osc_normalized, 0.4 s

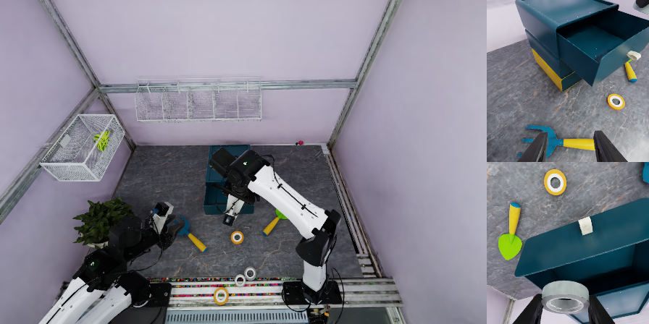R 261 -52 259, 27 4 -96, 33 93 13, 45. L 193 168 208, 69 -54 -48, -61 -79 1, 45. Camera -115 -65 899, 64 0 -77, -1 -100 -1

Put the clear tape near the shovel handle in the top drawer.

[0.126, 0.055, -0.001, 0.014, -0.003, 0.004, 1.00, 0.000, 0.000, 0.000, 0.000, 0.000, 0.000, 0.01]
